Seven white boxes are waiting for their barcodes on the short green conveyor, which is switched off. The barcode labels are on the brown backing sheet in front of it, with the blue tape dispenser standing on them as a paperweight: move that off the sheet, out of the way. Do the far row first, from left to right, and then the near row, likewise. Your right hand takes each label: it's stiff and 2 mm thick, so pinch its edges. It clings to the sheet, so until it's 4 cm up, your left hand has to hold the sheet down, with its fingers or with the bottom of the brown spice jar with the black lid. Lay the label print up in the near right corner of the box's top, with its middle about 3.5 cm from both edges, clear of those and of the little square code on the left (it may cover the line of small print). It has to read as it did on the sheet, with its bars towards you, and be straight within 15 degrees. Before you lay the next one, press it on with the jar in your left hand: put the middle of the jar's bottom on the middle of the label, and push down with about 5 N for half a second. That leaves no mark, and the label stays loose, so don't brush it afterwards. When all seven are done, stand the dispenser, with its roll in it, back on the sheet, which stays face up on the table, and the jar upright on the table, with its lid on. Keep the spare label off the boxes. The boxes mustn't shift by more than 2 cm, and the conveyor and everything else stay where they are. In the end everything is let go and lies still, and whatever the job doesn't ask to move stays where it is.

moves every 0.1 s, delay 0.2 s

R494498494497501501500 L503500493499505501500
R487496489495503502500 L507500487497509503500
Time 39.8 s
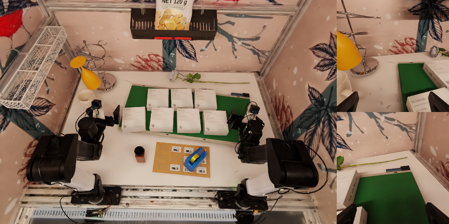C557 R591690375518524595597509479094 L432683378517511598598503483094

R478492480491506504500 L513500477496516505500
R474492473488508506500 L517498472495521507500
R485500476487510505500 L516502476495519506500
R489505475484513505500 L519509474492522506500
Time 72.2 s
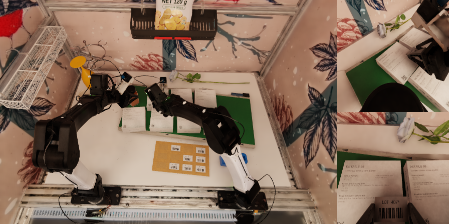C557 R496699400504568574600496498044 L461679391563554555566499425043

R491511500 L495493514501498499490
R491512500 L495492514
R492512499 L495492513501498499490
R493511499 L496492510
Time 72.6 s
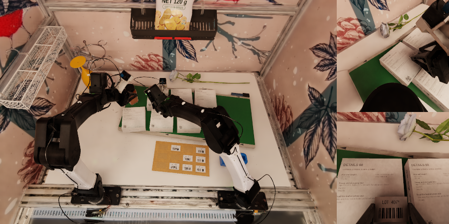C557 R495701401504568574600496498044 L460680393563554556567499426043

R493509498 L497492508
R494508498 L498493507
R494508497 L498493507
R494509497 L498492507
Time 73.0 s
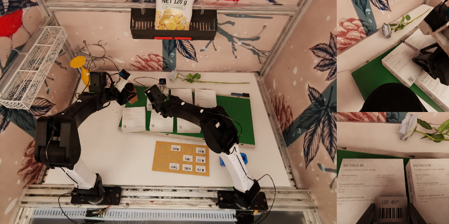C557 R495701401504567574600497498044 L459679394562554556567499426043

R495509497 L498492507
R497507497 L498494506
R498504498 L499497503
hold
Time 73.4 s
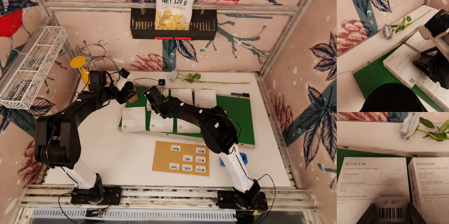C557 R494703400503567574600497498044 L459678396562553557568500426043

hold
hold
hold
hold
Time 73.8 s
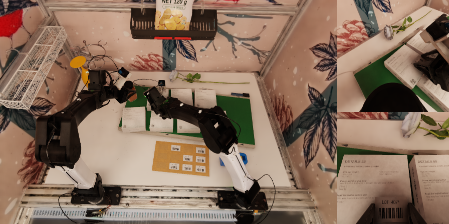C557 R493703400502568574600498498044 L458678396562554557568500427043

hold
R500499500500500500514
R500499500500500500510
R500499500500500500507
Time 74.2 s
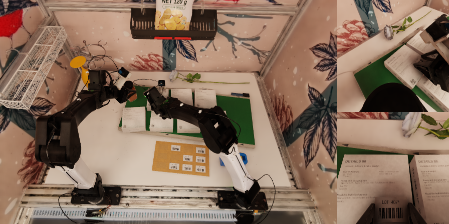C557 R493703400502568574600498499046 L458678396562554557568499427043

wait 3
R499490503502500502500
R497480506504500503500
R495470508506500505500
R493460510508501507500
R500454502508501507500
R508450492507501506500
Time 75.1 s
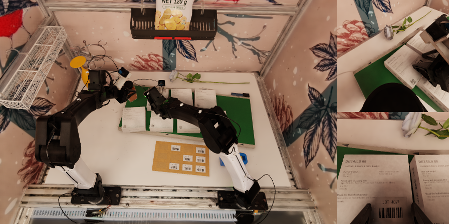C557 R493703400502567574600499499054 L458678396562554557568499427043

R519452479506502504500 L510500501
R524456472505502504500 L519501502500499500490
R526463470504502503500 L525501504
R527471471504503503500 L535502506501497500490
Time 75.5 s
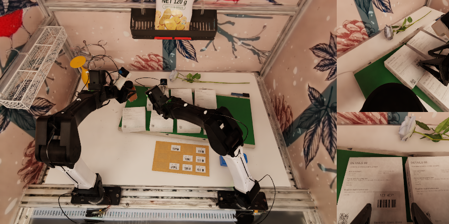C557 R497695395500566575600501499054 L460678396562554557568499427043

R529477471504503502500 L538503509501495501490
R530480471504504502500 L540502512502494501490
R521479481505503502500 L527500512502493501490
R520478481505503503500 L526499513503492500490
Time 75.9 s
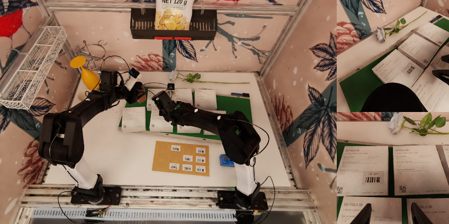C557 R506693383501568573600500499054 L474680395563555555567497425043

R522479479505503503500 L528499514503492500490
R529483471504503501500 L535499515504492500490
R522481480505503502500 L529498512504494500490
R522482480505504502500 L524500511504494500490
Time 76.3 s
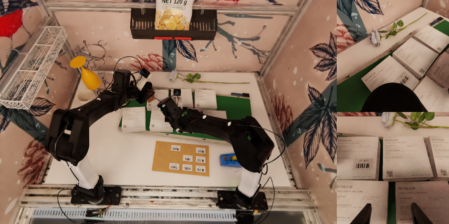C557 R512693375501568573600500498054 L484681397561555556569497428043

R525485477504504501500 L520501512504493500490
R531488470503504500500 L522503514504492501490
R533487467503504500500 L519508511504494501490
R534487467503504500500 L514511509504495500490
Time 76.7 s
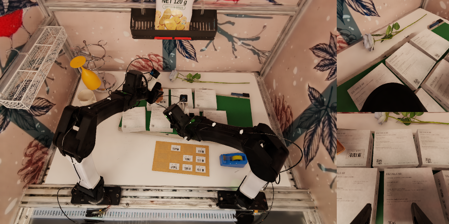C557 R518692367501568573600501497054 L493683398560555558571498429043

R535491467502504499500 L505512509504495500490
R536494466501504499500 L500512509504495500490
R537496466501504498500 L498513506503496500490
R537497466501504498500 L497515504503496500490
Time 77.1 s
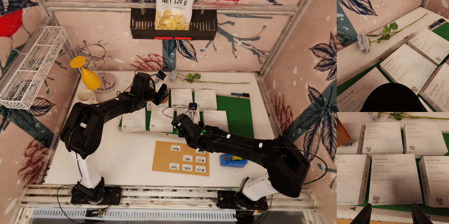C557 R527690355501568574600502496054 L497686399559555559571498430043

R535506468501504497500 L496516502502497501490
R533514469501505497500 L496515501501497501490
R531520472500505496500 L496513501501497501490
R524527480500505497500 L497511501502497501490
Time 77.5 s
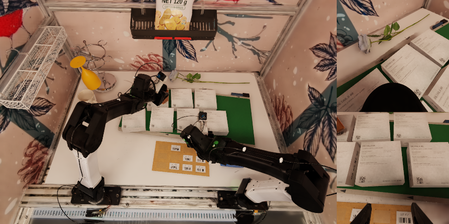C557 R535692344502568573600502496054 L498689400559554560572498430043

R517527488501505498500 L496511500501497501490
R511526494502504499500 L496512500501497501490
R506522498504504500500 L495512500501497502490
R503511502505503501500 L496512500501497502490
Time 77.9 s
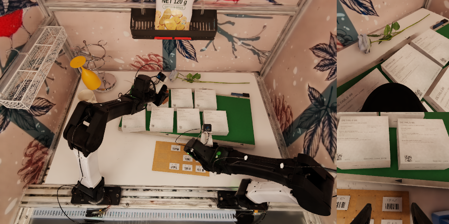C557 R541703337506571570600497494054 L498689400560553560572499430043

R502506503505503502500 L496512500501497502490
R501504504505503502500 L495512500501497502490
R503506503504503501500 L495512500501497502490
R504507502503503499500 L495512500500497502490
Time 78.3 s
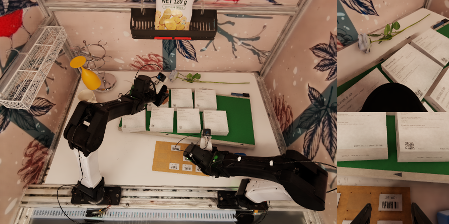C557 R541709337506571570600499493054 L498690401559553560572499430043

R504505502504502499500 L496511500501497502490
R503504502504502500500 L496511500501497502490
R505504502504502499500 L496511500501497501490
R505501503503502499500 L495513500501497501490
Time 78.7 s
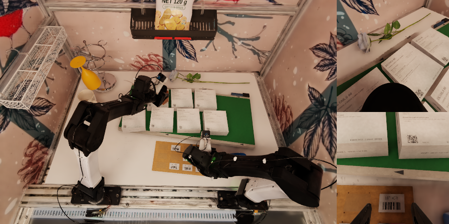C557 R541712336506571570600499492054 L498690401559553560572499430043

R504498503503502499500 L496513499
R504496503503502499500 L498508500
R505496503503502499500 L498506500
R505496503503502499500 L498506500
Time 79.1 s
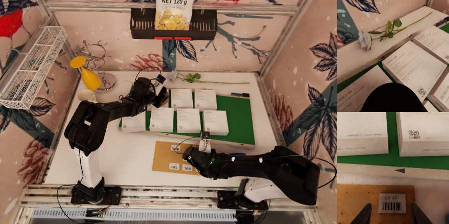C557 R541713336506571570600499492054 L497692400558553562573500431043

R505497502503502499500 L498506500
R505497502503502499500 L498506500
R505498502 L498506500
R503498501 L499506500
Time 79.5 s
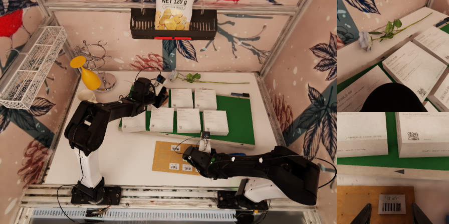C557 R541713337507570571600499491054 L497692400559552562573500431043

R501498501 L499506500
R500498501 L499505499
L499506499
L499505499
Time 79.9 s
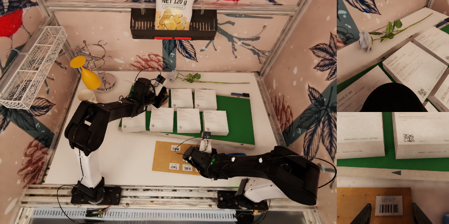C557 R542713337508569572600498490054 L497692401558552562573500432043

L499505499
L499505499
L499505499
L499505499
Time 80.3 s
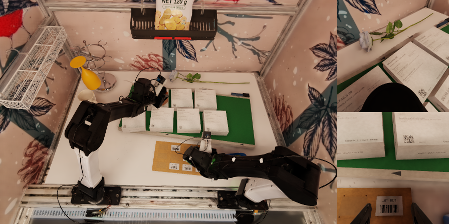C557 R542712337508568572600498490054 L497692401558552563573500432043

R499507500 L499505499
R498514500 L499505499
R499518500 L499505499
R500519500 L499505499
R498513501 L499505499
R497509501 L499505499
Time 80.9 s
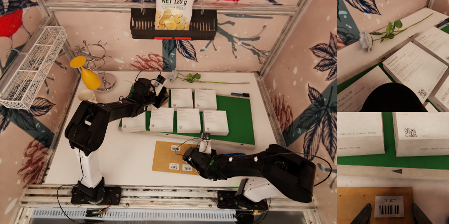C557 R542716337509569572600498490054 L497692401558552563573500432043

R497508501 L501490503502500499490
R499508500 L503477506505500498490
R500508499 L504468508508500496490
R501507499 L504467508508500496490
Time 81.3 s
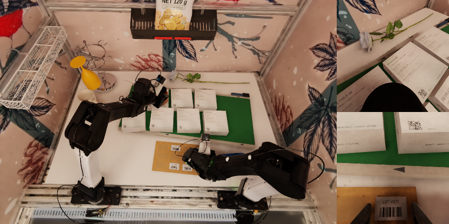C557 R541718337507568573600500490054 L497692401558552563573500432043

R501506499 L505459510510501495490
R502505499 L506453511511501494490
R502505498 L506448511512501494490
R502505498 L507445512513501493490
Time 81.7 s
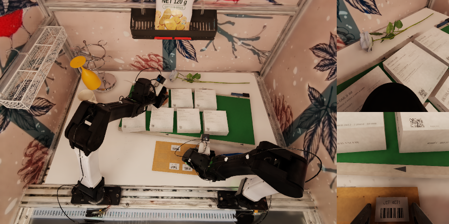C557 R541718338507568573600500490054 L497692401558552563573501432043

R502504498 L507444511514501493490
R501503499 L507443510514502493490
L507442509514502493490
L507440509514502492490
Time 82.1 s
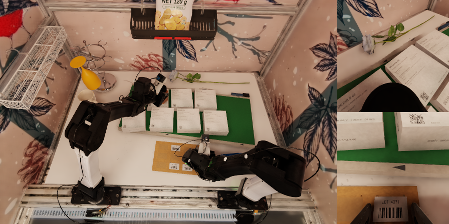C557 R541719337508568573600499490054 L497690402557550565574502433043

L507438509514502492490
L507438509514502492490
L507439508514502493490
L506442507513502493490
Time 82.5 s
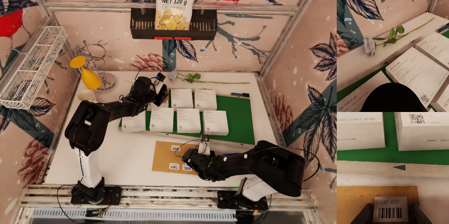C557 R541719337508568573600499490054 L497689403558549566574502433043

L506443506513502493490
L506444506513502493490
L506444506513502493490
L505447505512502494490
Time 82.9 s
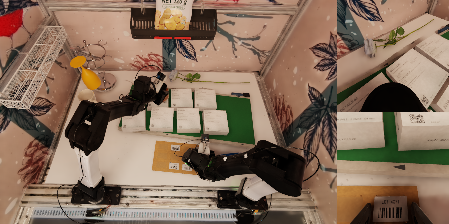C557 R541719337508568573600499490054 L497688404558547566574503433043

L504456503510502495490
L503474500506502497490
L502496498
L500511498497501501490
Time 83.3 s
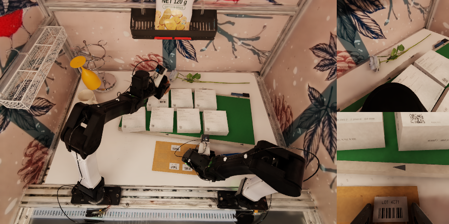C557 R541719337508568573600499490054 L499671406561534571574506433043

L499515498496501502490
L499515498496500502490
L500514498496500502490
L499514499496500502490
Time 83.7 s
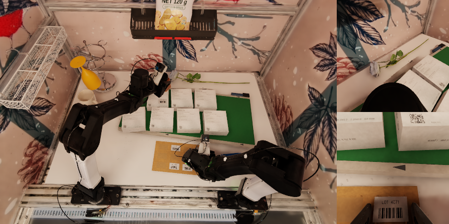C557 R541720337508568573600499490054 L499671405562534571573506432043

L499513500497500502490
L499511500
L500510500
L500509500
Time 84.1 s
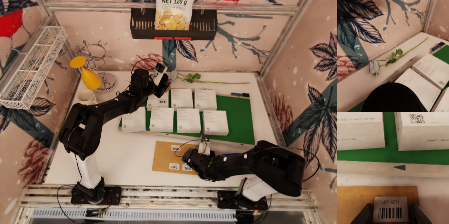C557 R541720337508568573600499490054 L499672405562535570573506432043

L500507500
L500504499
hold
hold
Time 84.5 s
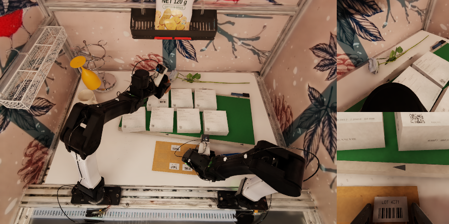C557 R541720337508568573600499490054 L499674405562537569573506432043

L499502486499503500490
L500502473498507501490
L500499460498510502490
L501485454501512501490
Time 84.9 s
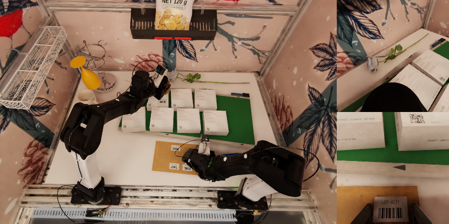C557 R541720337508568573600499490054 L499680402562541567572504430043

L503473452504513499490
L505472465505511498490
L505479465503511499490
L503487461501512501490
